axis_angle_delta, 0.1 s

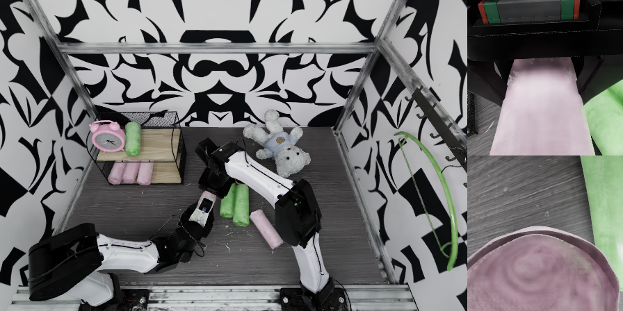R 321 18 118, 8 24 -97, -34 -91 -25, 38. L 269 39 115, 93 -26 -27, -34 -89 -30, 41. Camera -127 -44 899, 62 -2 -79, -1 -100 2

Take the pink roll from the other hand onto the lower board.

right position: 0.0 0.0 0.0; gripper: 0.0
left position: 0.4 -0.8 1.2; rotation: -0.83 -0.46 -0.31 2.7; gripper: 0.0
